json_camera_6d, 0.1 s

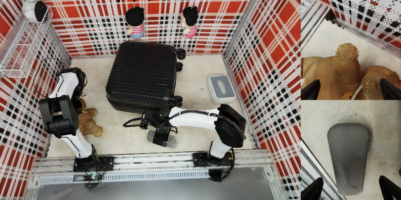R 63 188 893, 2 51 86, 28 -83 48, 90. L -426 56 889, -49 69 54, -53 -73 44, 90. Camera 930, -1 -50 -86
{"right": {"position": [0.063, 0.188, 0.893], "rotation": [-0.960, -0.229, 0.160, 0.279, -0.831, 0.482], "gripper": 0.090}, "left": {"position": [-0.426, 0.056, 0.889], "rotation": [-0.693, 0.062, -0.718, -0.526, -0.725, 0.445], "gripper": 0.090}}

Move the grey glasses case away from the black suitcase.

{"right": {"position": [0.066, 0.199, 0.903], "rotation": [-0.965, -0.211, 0.153, 0.259, -0.834, 0.487], "gripper": 0.090}, "left": {"position": [-0.432, 0.064, 0.886], "rotation": [-0.693, 0.072, -0.718, -0.523, -0.735, 0.432], "gripper": 0.090}}
